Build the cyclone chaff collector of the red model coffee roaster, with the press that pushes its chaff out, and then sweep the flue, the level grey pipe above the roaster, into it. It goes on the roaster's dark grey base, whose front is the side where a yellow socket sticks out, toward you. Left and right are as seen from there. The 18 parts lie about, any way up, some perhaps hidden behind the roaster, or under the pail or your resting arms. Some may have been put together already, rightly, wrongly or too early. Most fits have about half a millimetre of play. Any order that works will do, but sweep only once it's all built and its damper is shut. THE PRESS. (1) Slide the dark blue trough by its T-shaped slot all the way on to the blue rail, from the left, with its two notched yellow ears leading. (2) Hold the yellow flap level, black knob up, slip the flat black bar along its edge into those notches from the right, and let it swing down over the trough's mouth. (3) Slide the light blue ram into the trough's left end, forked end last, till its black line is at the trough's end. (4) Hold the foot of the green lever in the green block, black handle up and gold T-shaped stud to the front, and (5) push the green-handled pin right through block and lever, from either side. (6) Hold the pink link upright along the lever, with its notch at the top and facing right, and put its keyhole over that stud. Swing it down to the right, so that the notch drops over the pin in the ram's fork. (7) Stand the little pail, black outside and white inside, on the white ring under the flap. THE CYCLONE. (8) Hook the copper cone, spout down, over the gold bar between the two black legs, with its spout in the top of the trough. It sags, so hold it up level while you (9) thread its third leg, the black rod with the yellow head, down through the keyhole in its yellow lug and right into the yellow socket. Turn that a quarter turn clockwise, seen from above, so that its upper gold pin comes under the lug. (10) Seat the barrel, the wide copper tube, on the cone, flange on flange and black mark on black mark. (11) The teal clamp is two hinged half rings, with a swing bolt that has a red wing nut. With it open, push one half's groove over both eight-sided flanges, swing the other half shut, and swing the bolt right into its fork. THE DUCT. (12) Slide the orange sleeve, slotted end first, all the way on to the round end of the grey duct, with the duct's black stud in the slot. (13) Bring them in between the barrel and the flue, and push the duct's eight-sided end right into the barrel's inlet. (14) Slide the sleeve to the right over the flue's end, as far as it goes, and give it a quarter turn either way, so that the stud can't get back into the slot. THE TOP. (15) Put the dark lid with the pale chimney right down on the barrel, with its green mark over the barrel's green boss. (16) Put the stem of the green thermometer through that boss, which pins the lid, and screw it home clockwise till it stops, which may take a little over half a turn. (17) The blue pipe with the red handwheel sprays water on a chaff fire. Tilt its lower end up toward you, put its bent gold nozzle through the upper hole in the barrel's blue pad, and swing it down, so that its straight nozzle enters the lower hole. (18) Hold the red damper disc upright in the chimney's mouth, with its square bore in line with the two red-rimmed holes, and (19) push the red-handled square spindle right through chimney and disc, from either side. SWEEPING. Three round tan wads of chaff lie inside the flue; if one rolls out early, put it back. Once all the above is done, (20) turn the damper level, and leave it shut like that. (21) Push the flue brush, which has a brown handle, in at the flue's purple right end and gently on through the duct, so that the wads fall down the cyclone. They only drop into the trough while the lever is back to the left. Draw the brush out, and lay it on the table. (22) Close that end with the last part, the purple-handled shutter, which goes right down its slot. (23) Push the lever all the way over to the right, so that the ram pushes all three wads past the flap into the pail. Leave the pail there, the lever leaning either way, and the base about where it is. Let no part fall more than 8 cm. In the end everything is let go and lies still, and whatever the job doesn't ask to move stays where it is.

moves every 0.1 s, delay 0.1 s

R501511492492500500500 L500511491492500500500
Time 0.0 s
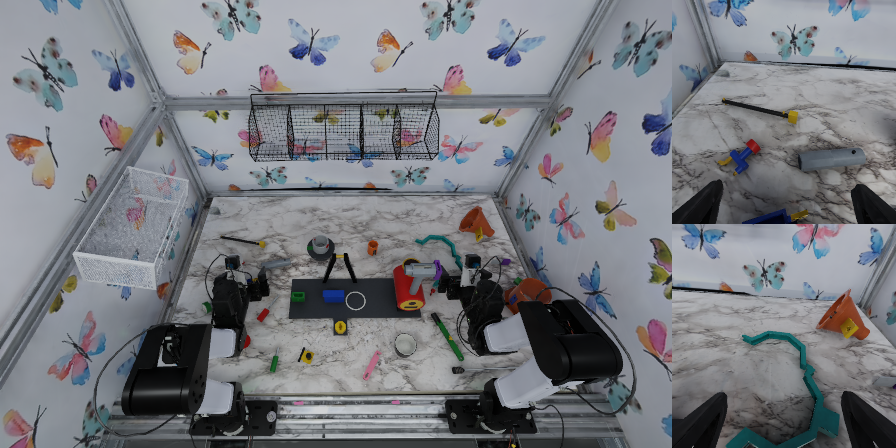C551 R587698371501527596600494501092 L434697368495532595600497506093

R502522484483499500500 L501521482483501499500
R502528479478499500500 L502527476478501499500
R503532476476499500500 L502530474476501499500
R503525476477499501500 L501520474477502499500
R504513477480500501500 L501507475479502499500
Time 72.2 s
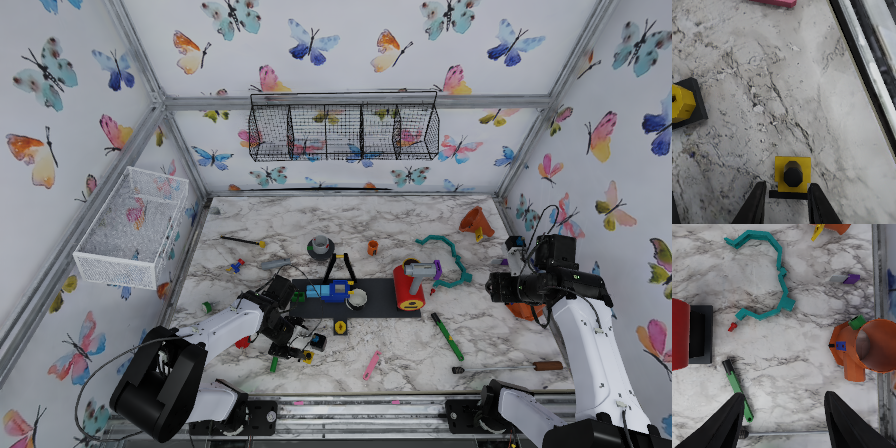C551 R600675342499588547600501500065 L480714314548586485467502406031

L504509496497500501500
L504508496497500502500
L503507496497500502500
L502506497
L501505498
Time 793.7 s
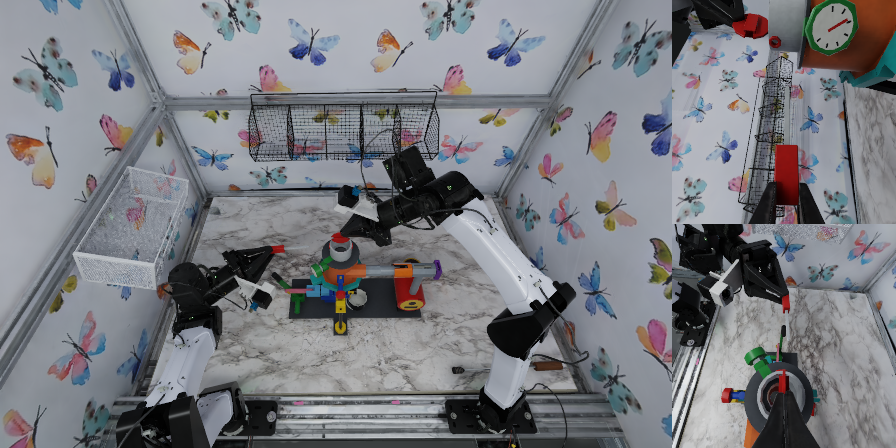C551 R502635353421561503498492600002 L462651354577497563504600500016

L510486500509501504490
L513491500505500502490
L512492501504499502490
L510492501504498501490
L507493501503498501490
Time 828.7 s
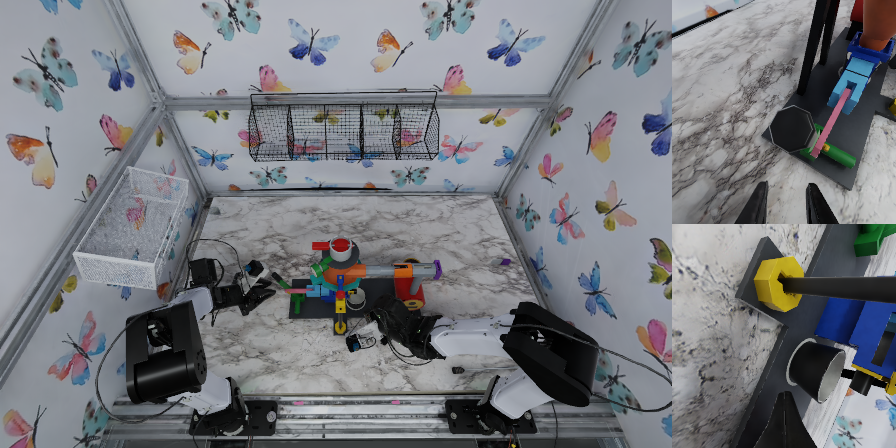C551 R520712340458571556460430559000 L453701355574550545552499415029

R537490478486514495500
R538483480486516497500
R536478482487518499500
R537477483487519500500
R540479483487520500500
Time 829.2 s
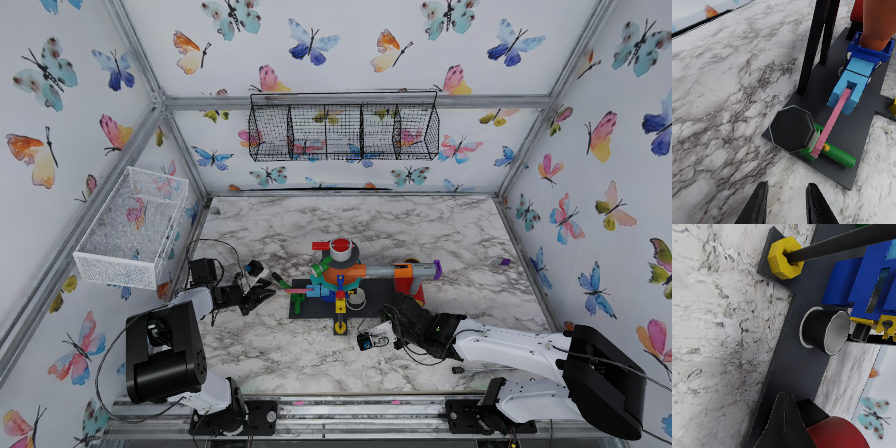C551 R531703334466579551471440575000 L453701355574550545552499415029

R543480483486523500500
R545480483486524500500
R545481484487526500500
R545482485488527501500
R545486485488527500500
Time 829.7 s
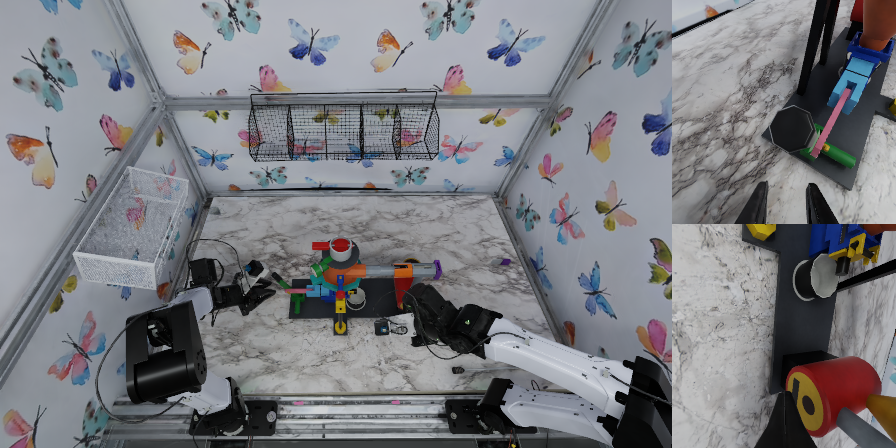C551 R543693330476584548494449586000 L453701355574550545552499415029

R545487485488528500500
R545488484489528499500
R544488482490528499500
R544489481491528499500
R545489480491528498500
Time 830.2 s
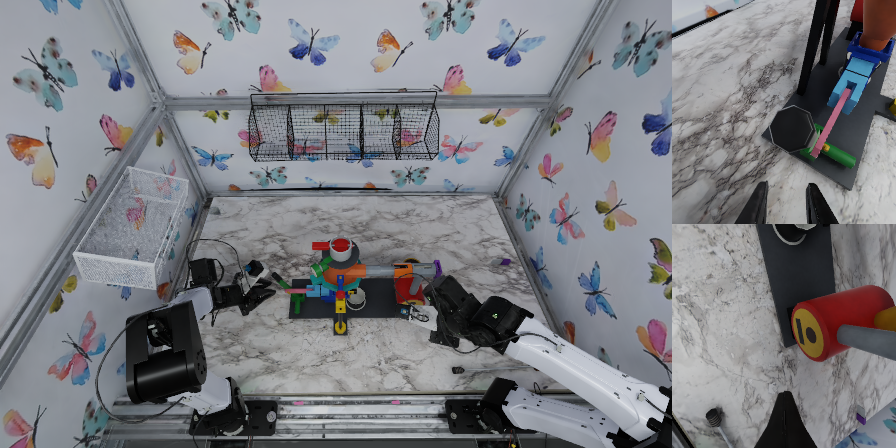C551 R558687326488590543524461589000 L453701355574550545552499415029

R545490479492528498500
R544490478492528498500
R542491478493528498500
R540491479494527498500
R536493485497528500500
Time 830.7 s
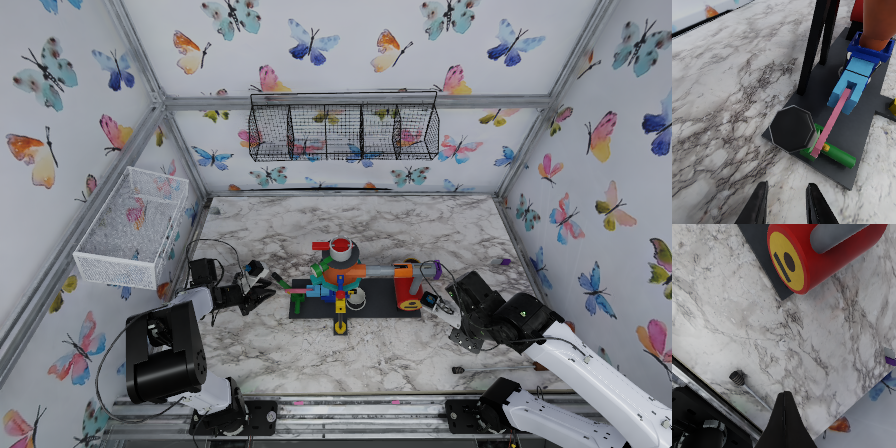C551 R572683321501593536553469579000 L453701355574550545552499415029

R533495490500529501500
R529498496502529502500
R527500500504528503500
R526502501504529503500
R526504501504528503500
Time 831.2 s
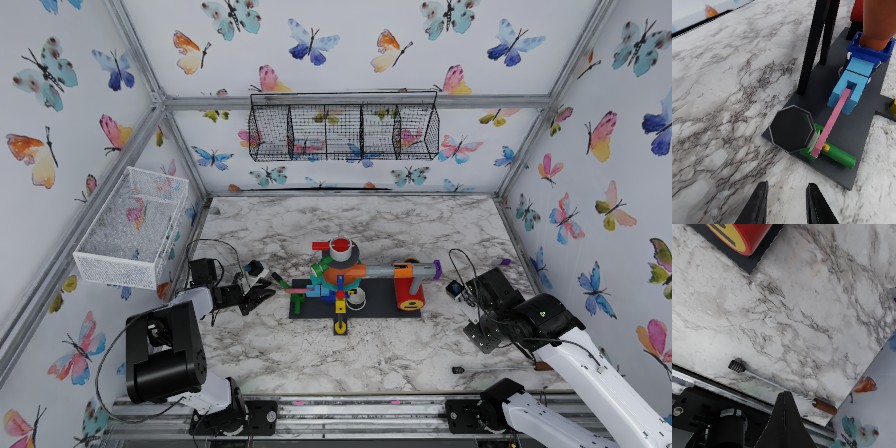C551 R582681319509594534579472555000 L453701355574550545552499415029

R526508500504528503500
R526510499504528503500
R524510499504528503500
R523509500504528503500
R523510500504528502500
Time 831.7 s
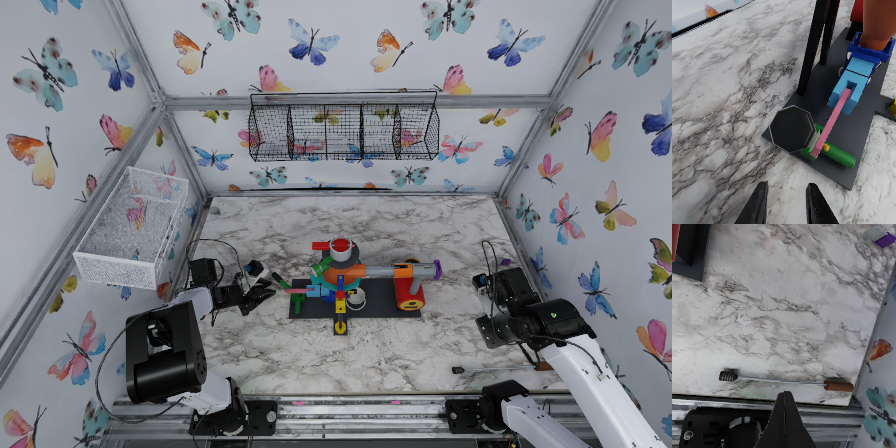C551 R592682320516593533594476522000 L453701355574550545552499415029

R524510499505528502500
R524511498505528502500
R525510498505528502500
R525511498505528502500
R524511498506528502500
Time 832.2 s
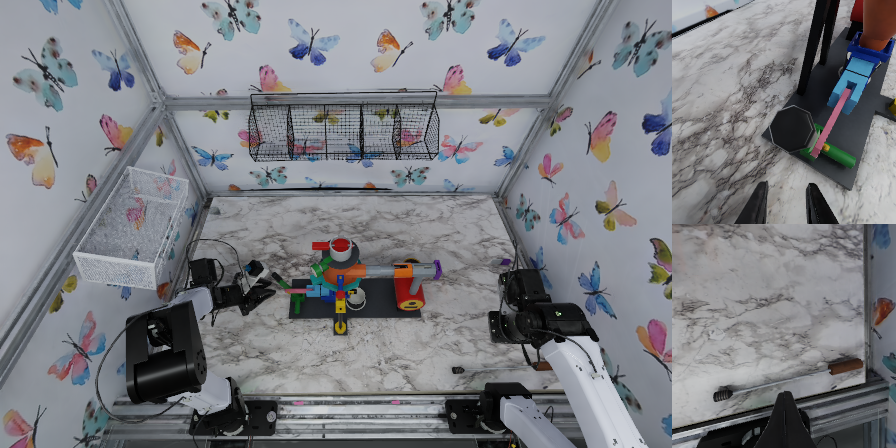C551 R601685319523593529597480486000 L453701355574550545552499415029

R524512498506527502500
R523512498506527502500
R524512498506527501500
R523512497506527502500
R524513496506527502500
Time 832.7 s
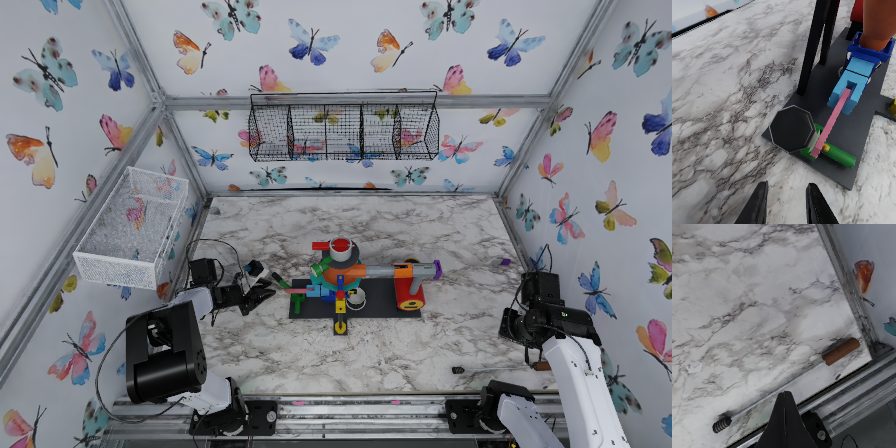C551 R611689318530592525585486449000 L453701355574550545552499415029

R524514496506527502500
R523515497506527502500
R523516497506527502500
R524516497506527502500
R524517496506527502500
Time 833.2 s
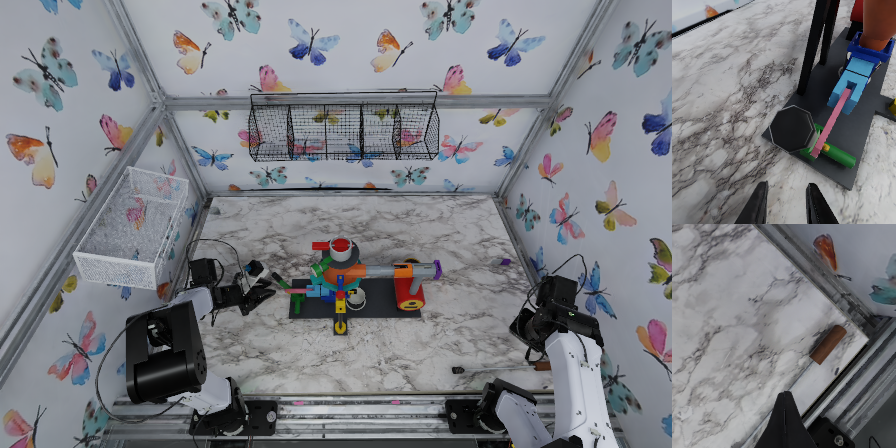C551 R619693317535592520565492424000 L453701355574550545552499415029

R524519494506527502500
R524520493506527502500
R522521490505526502500
R520520489504524502500
R514517491503519501500
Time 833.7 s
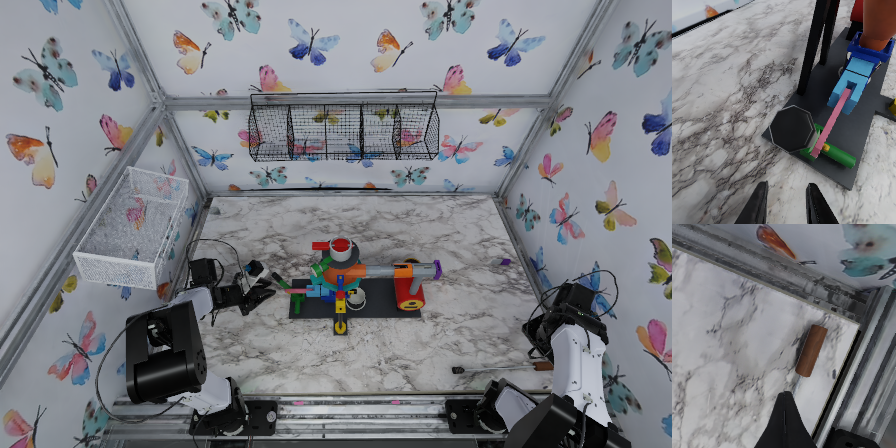C551 R629701313535593510532498405000 L453701355574550545552499415029

R511515491502516501500
R508514492502513501500
R507514490501512501500
R505513491500510501500
R504511492500509501500
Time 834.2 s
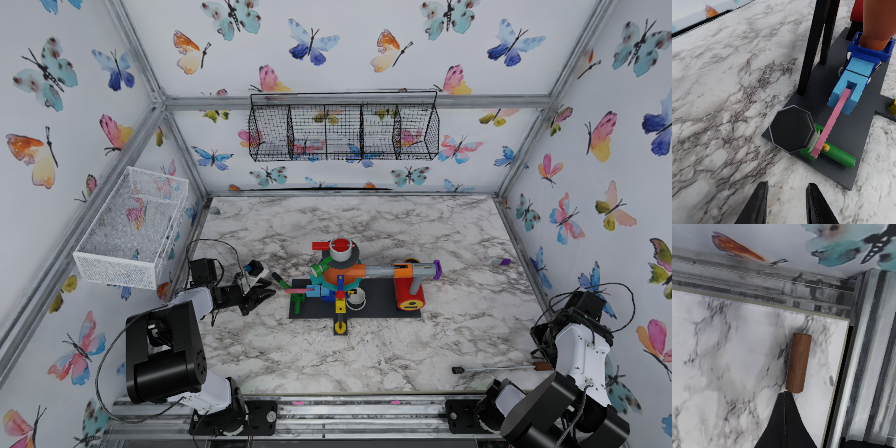C551 R633704310535594507517501401000 L453701355574550545552499415029

R503511492500508501500
R502511491499508501500
R501512490499508501500
R500510492498506501500
R499508493499504501500
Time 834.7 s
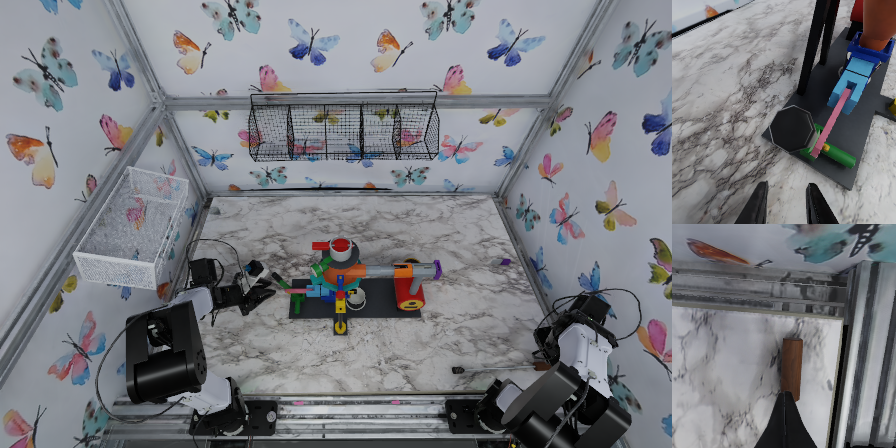C551 R635707309533594504507501400000 L453701355574550545552499415029

R498506494499503500500
R498505494
R497505495
R497505495
R498503496
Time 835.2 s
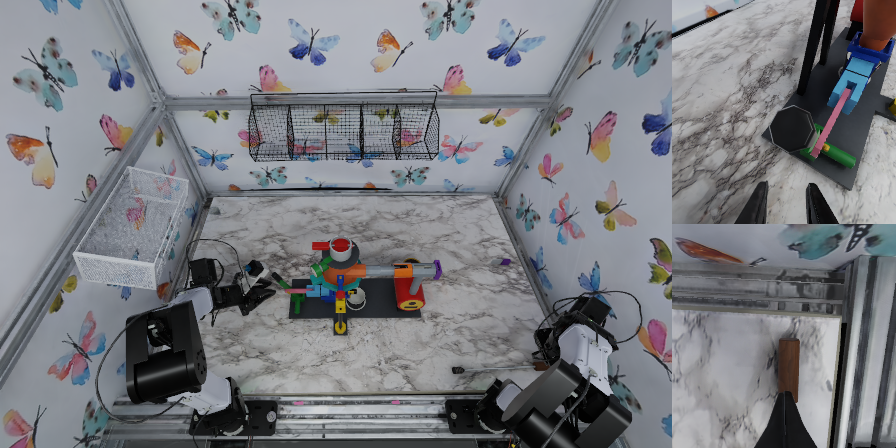C551 R634708308532595503505501400000 L453701355574550545552499415029

R500501497
R501499498
R501499498
hold
hold
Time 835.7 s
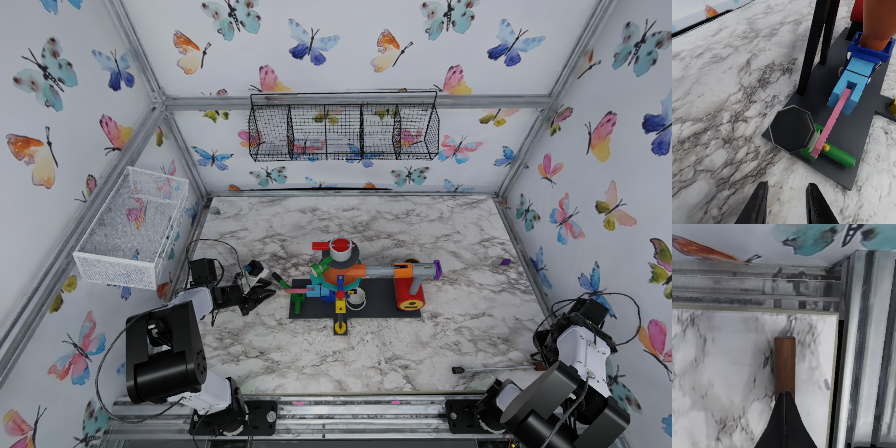C551 R634708307533594503504501400000 L453701355574550545552499415029

hold
hold
hold
R502502502500499500538
R504503503501499499538
R506504505502500498524
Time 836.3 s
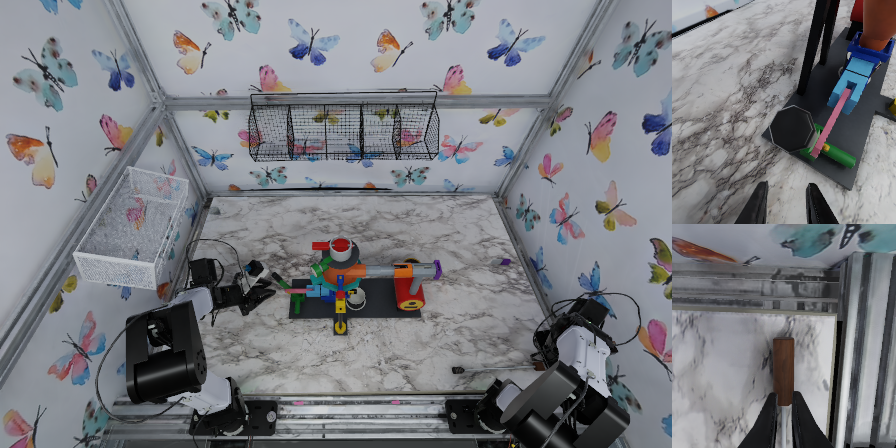C551 R635708307534594503504501400037 L453701355574550545552499415029

R507505505
R507506504
R506508502
R505508500
R504508500
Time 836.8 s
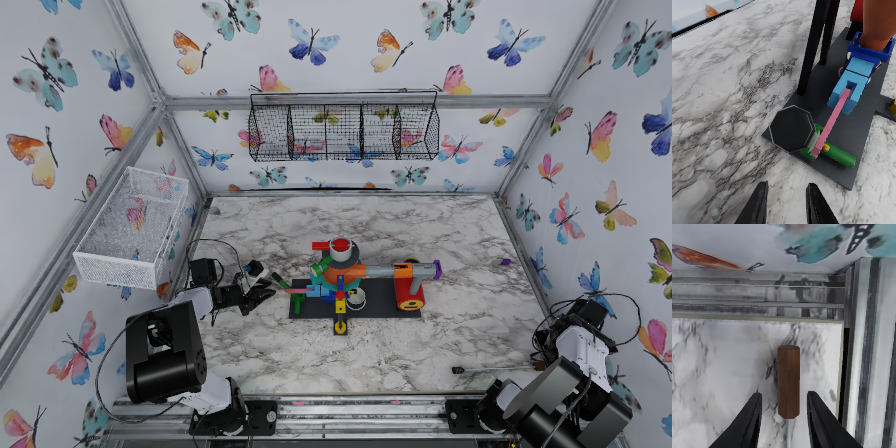C551 R636710308535593504504502400038 L453701355574550545552499415029

R504509501
R503508501
R503508501
R503508501499499501500
R503507501
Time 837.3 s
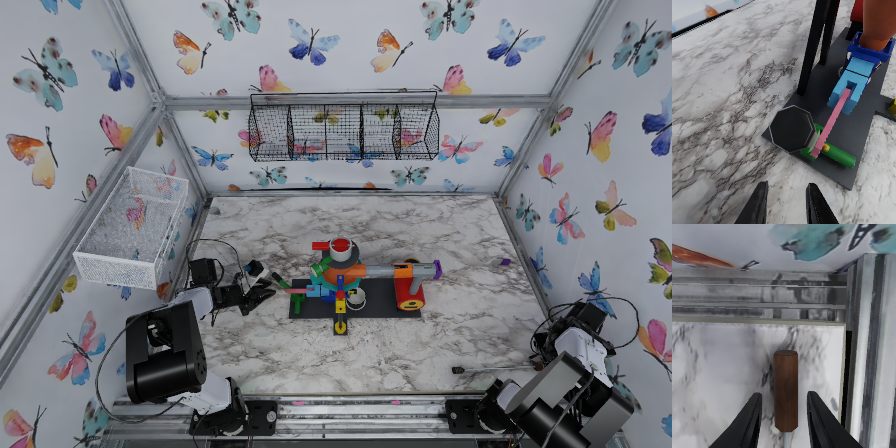C551 R637713308536593503503502400038 L453701355574550545552499415029

R502509500
R502509499
R502508499
R502508499499499501500
R502508500499499502500
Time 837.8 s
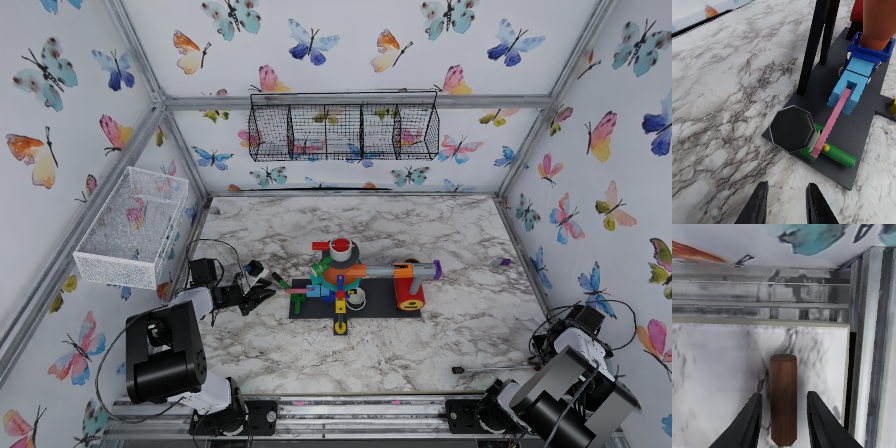C551 R638716307535594502503501400038 L453701355574550545552499415029

R501508499
R500506499
R500504500
R500502501
R500502501
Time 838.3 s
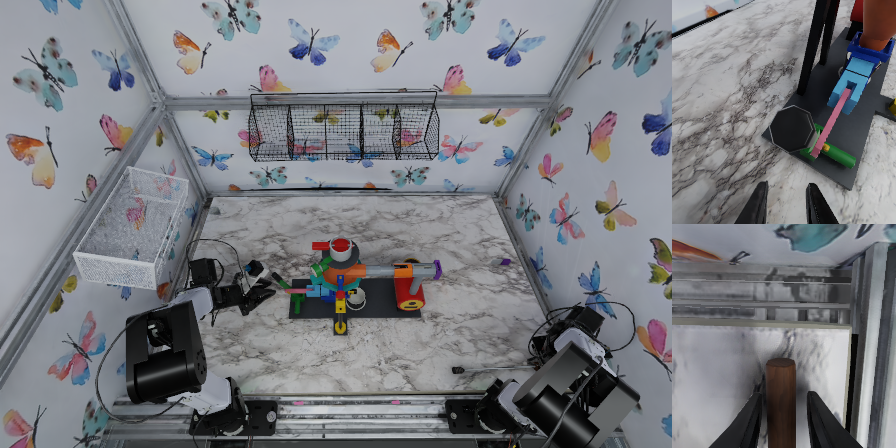C551 R638717307535594501503500400038 L453701355574550545552499415029

R500502501
R500502501
R500502501
hold
hold
R500500501501499500473
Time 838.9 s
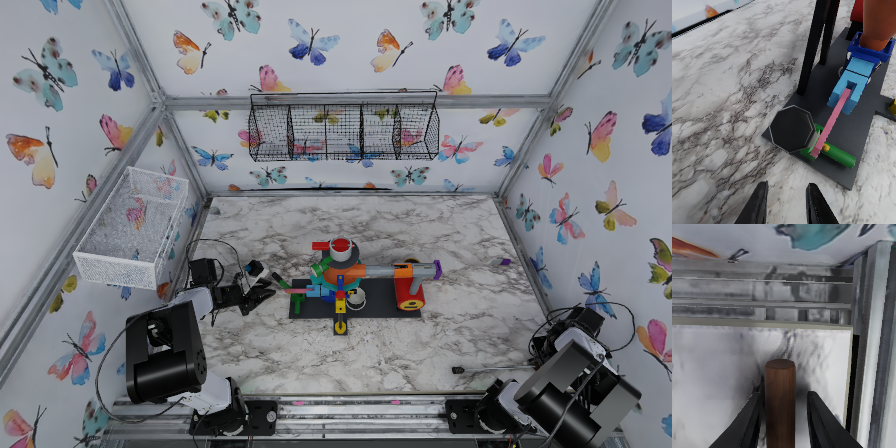C551 R638718307534594501504500400038 L453701355574550545552499415029

R500500501500499500473
R500500501500500500486
R500500500500500500491
R500500500500500500491
R500500500500500500491
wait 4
R492492494497500504490
R485484488494500507490
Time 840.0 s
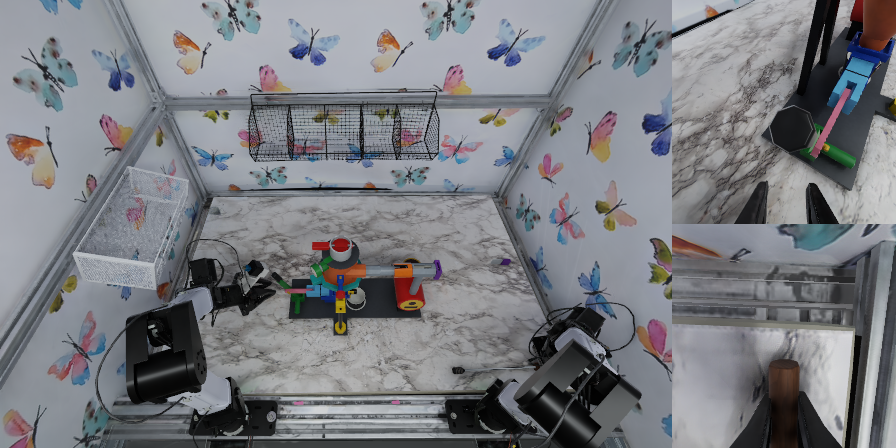C551 R638718307533594502504500400020 L453701355574550545552499415029

R489475491496500505490
R497469497499500501490
R502472503502500499490
R504477507504500498490
R503478514511502496490
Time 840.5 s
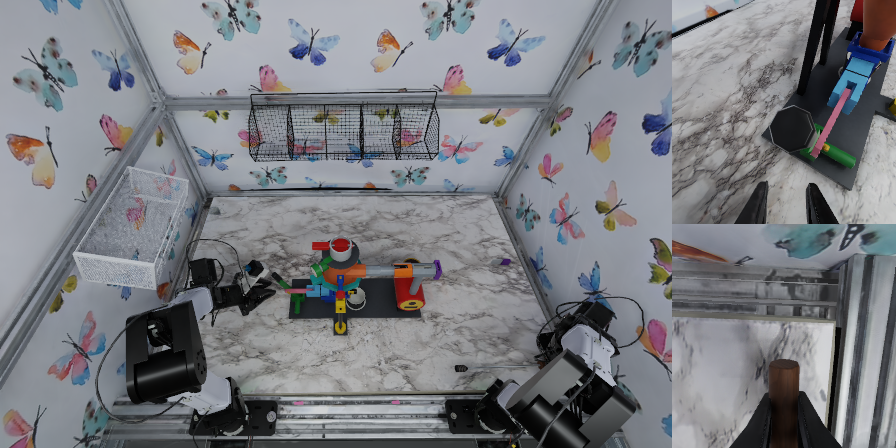C551 R637710307532595501505499400020 L453701355574550545552499415029

R502475521518503494490
R501471526524505492490
R501470529527507492490
R499471530528506493490
R497474529528506495490
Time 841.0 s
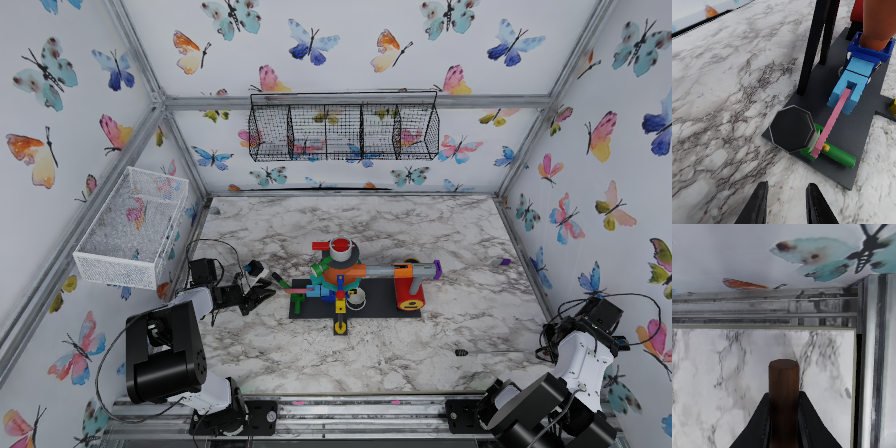C551 R638701313540589520501522402020 L453701355574550545552499415029

R496474528529505496490
R497472529530505496490
R497469530531503496490
R497467531531502496490
R497465531532501496490
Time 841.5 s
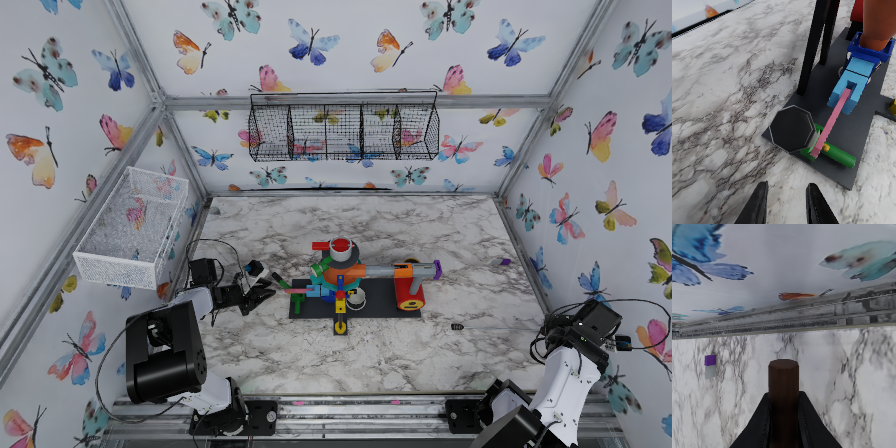C551 R636692322547575545498553415020 L453701355574550545552499415029

R497464531532500496490
R497461531533498497490
R497458531533497496490
R496455531534495496490
R495453530534494495490
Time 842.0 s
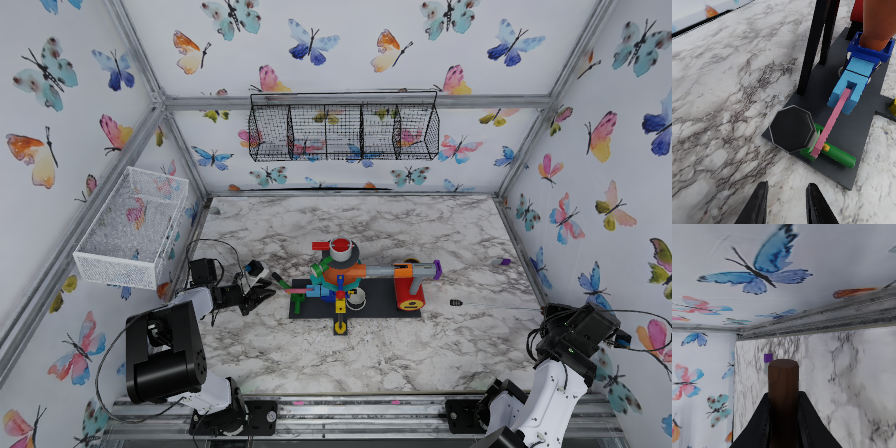C551 R635681332550551570500581441020 L453701355574550545552499415029

R494451529534492495490
R492448528534491494490
R490447527534490494490
R488447526534489495490
R489453523531488497490
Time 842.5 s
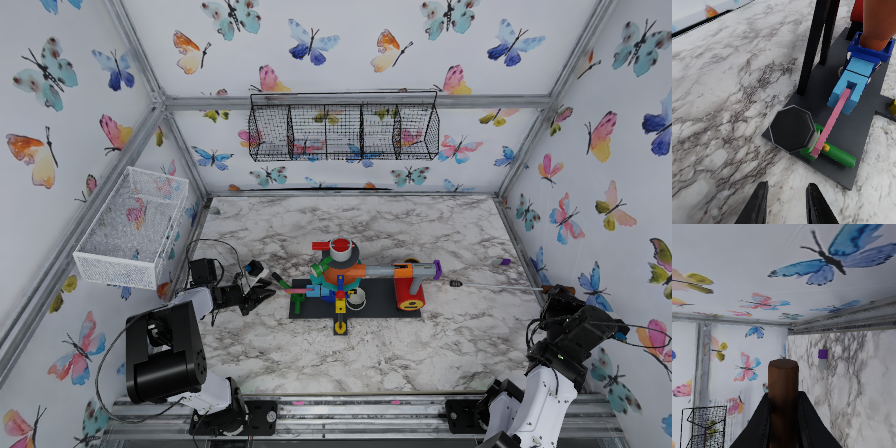C551 R633670340545525586505595470020 L453701355574550545552499415029

R489458521528488498490
R490466517523490499490
R491471514519491499490
R492476511516492499490
R493480509513494499490
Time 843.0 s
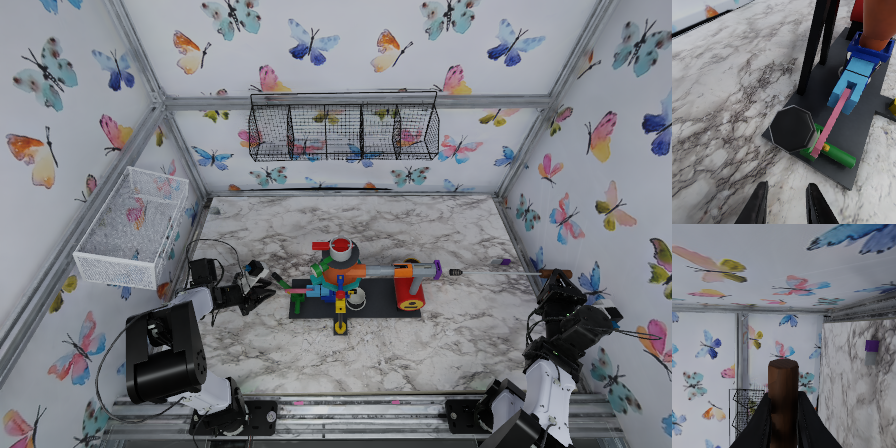C551 R632665347536506593502600492020 L453701355574550545552499415029

R494486506509495500490
R495489505507496500490
R493493503505498500490
R491495501503499500490
R490495500
